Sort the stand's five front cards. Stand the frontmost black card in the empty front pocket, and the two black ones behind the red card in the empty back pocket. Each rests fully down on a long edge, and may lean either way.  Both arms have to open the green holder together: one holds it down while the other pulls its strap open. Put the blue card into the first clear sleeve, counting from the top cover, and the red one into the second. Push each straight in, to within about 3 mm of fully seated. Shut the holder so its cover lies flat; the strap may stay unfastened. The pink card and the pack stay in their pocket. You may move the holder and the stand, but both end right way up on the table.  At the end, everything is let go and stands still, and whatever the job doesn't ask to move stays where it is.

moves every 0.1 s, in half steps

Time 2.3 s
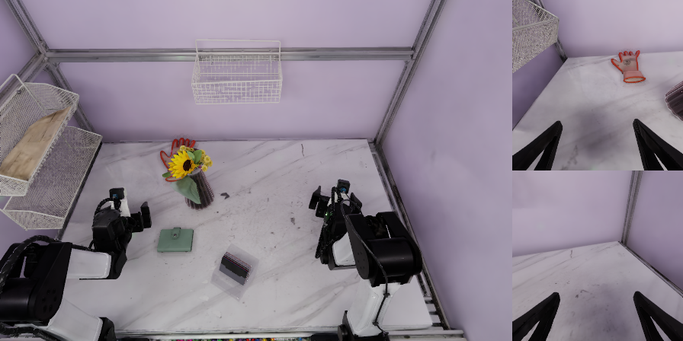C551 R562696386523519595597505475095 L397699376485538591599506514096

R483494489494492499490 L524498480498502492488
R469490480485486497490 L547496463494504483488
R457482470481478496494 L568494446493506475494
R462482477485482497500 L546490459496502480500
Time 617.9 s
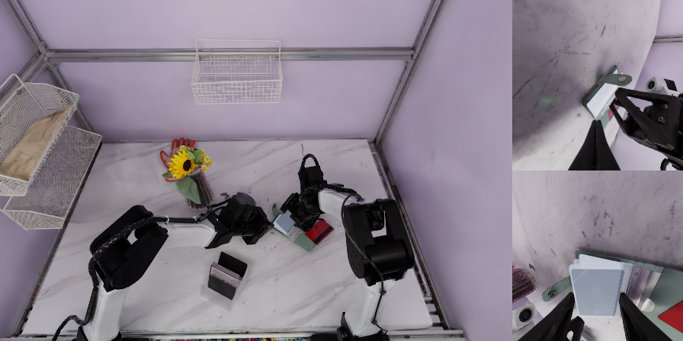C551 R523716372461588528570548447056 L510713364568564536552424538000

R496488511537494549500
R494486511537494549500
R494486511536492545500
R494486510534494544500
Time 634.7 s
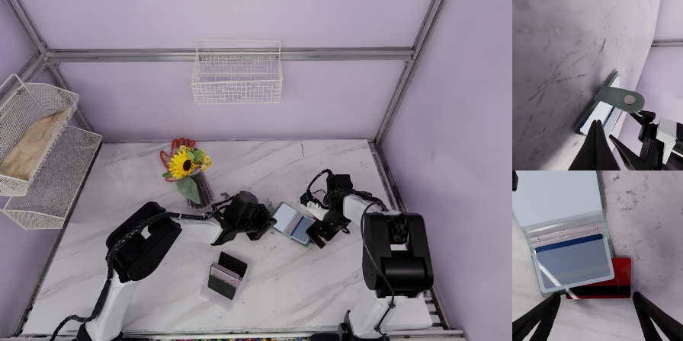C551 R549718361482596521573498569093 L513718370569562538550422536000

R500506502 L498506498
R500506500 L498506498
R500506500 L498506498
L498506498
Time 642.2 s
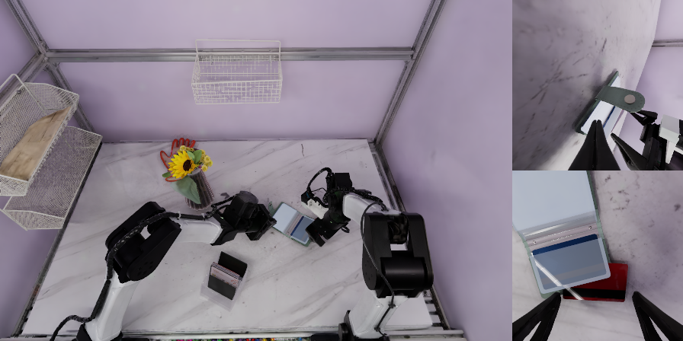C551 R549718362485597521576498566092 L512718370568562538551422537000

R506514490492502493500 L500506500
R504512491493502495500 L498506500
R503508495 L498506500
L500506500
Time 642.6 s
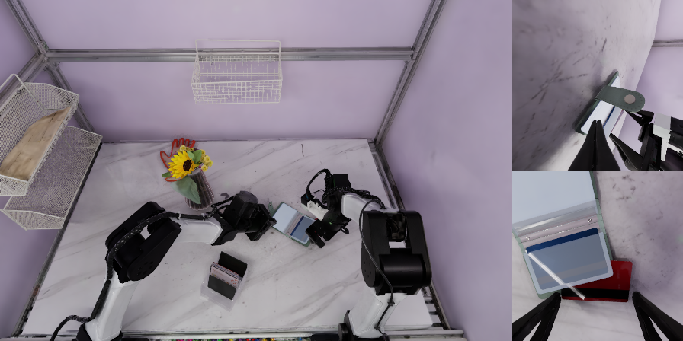C551 R550719361487598518576499565092 L512718370568562538551422537000

L500506500
L500506500
L500506500
L500506498
R502500502 L500506500
L500506500
R505500503500496500500 L500506500
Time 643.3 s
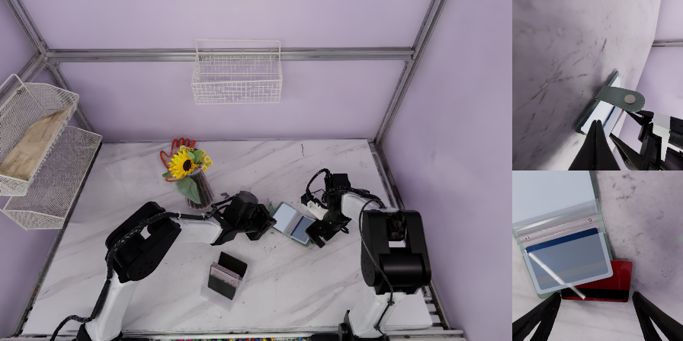C551 R550719361487598517576499565092 L512718370568562538551422537000

R507498505500494500500 L500506500
R510498506502490500500 L500506500
R510498506502488500500 L500506500
R510498506502488500500 L500506500
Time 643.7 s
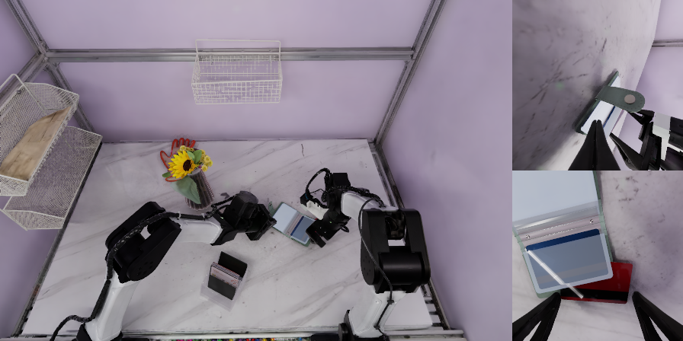C551 R550719361487598516573499568092 L512718370568562538551422537000

R511498506502488502500 L498506500
R513498505500488502500 L498506500
R513496505500488502500 L500506500
R509496504500490502500 L500506500
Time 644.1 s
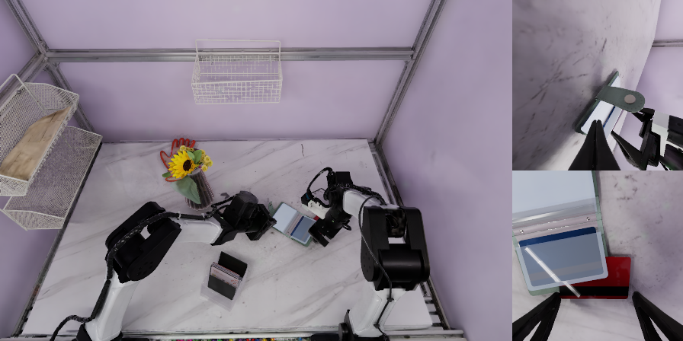C551 R552719362487598516570498571092 L512718370568562538551422537000

R502496502501492504500 L500506500
R500496500501496504500 L500506500
R500496500 L500506500
R500496500 L500506500
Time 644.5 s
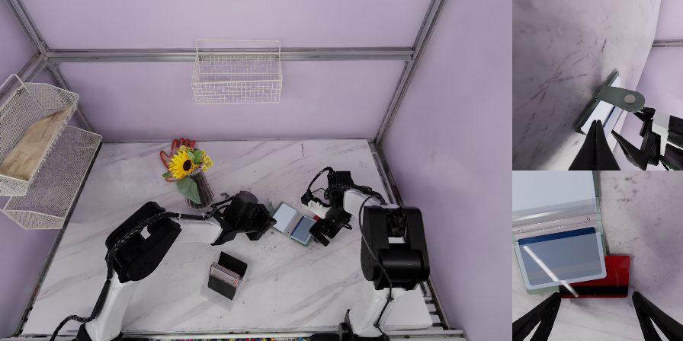C551 R552719362487598516569497572092 L512718370568562538551422537000

R500496500 L500506500
R498496500 L500506500
L500506500
L500506500
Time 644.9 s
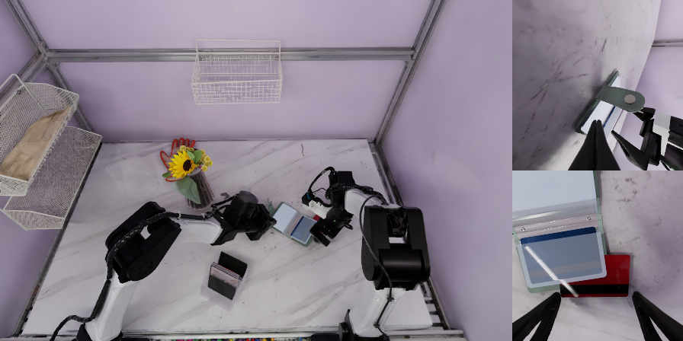C551 R552719362485598516569499573092 L512718370568562538551422537000

L500506500
L500506500
L500506500
L500506500
R500498498 L500506500
R497498495 L500506500
R497498495 L500506500
R497498495 L500506500
R497498495 L500506500
R497498495 L500506500
R493498497 L500506500
R494500499 L500506500
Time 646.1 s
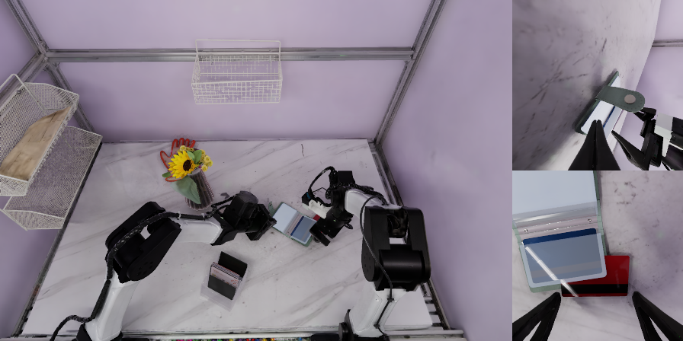C551 R552718362485597517569498573092 L512718370568562538551422537000

R492504500 L500506500
R490506502 L500506500
R490506502 L500506500
R494506501 L500506500
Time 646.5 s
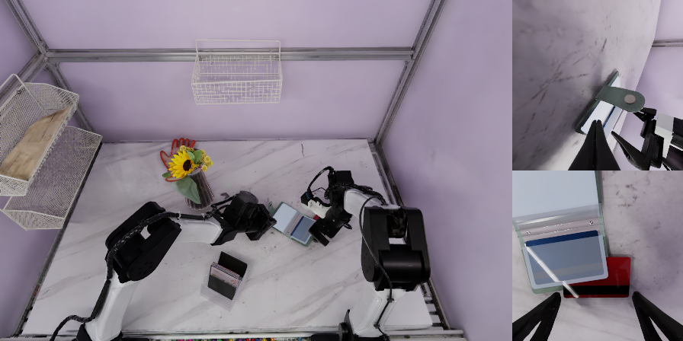C551 R551718362484597517569499573092 L512718370568562538551422537000

R496506501 L500506500
R496506501 L500506500
R496506501 L500506500
R496506501 L500506500
R496506501 L498506500
R500506500 L498506500
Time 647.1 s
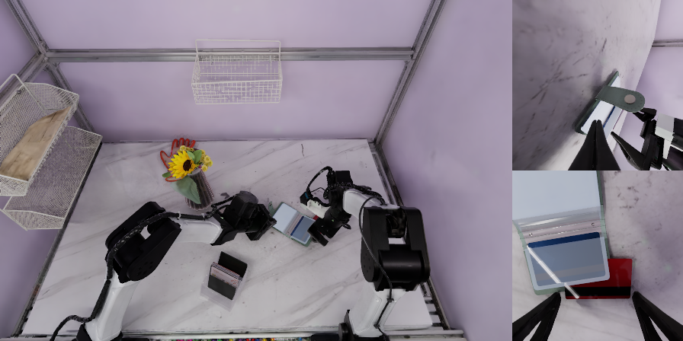C551 R550718362484597516569499573092 L512718370568562538551422537000

R502504502 L500506500
R502504502 L500506500
R502504502 L500506500
L500506500
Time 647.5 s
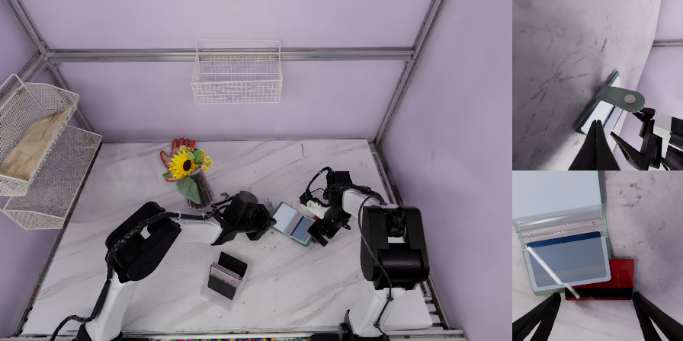C551 R550719362484598516569499572092 L512718370568562538551422537000

L500506500
R501498504 L500506500
L500506500
L500506500
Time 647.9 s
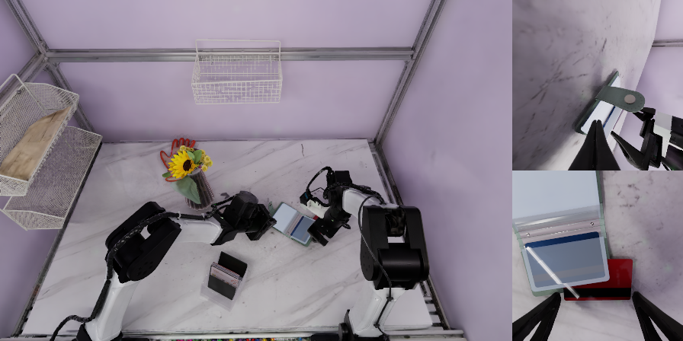C551 R550719363485598516569499572092 L512718370568562538551422537000

L500506500
L500506500
L498506500
R498502502 L500506500
R497502503 L500506500
R495502505 L500506500
R497502503 L500506500
R497502503 L500506500
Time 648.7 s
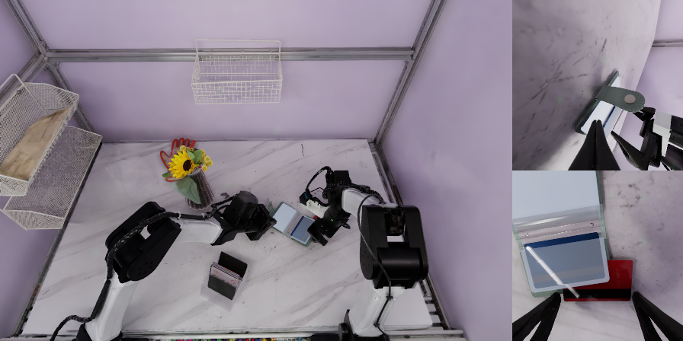C551 R550719363485598515569499572092 L512718370568562538551422537000

R497502503 L500506500
R497502503 L498506500
R497502503 L500506500
R497502503 L500506500
R497502503 L500506500
R497502503 L500506500
R497502503 L500506500
L500506500
L498506500
L498506500
L500506500
L500506500
L500506500
L500506500
R498500502500500502495 L500506500
R498498502500500502495 L500506500
R501498504502500502495 L500506500
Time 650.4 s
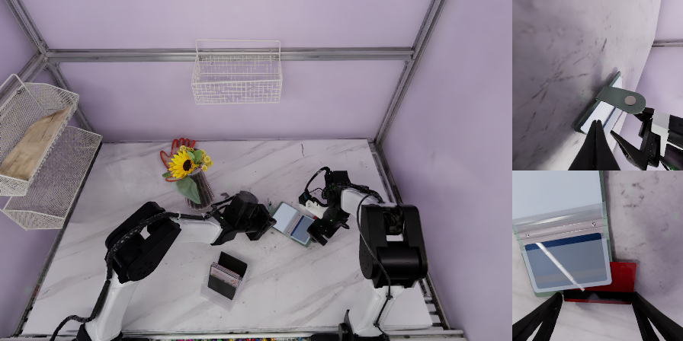C551 R550720362485598515569500573087 L512717370568562538551422537000

R503498503502500502495 L500506500
R503498505502500502495 L500506500
R505498505502500500495 L500506500
R505498503502500500495 L500506500
